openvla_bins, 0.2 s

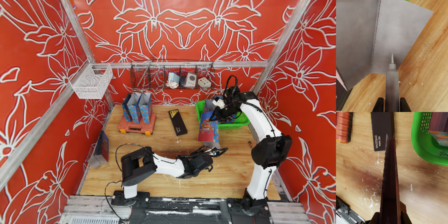R 264 47 831, -49 45 74, 87 21 45, 25. L 211 235 825, 49 -23 84, 57 82 -11, 17. Camera 881, -2 -67 -74

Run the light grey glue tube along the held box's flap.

128 128 128 128 128 128 57 126 129 133 128 128 128 32
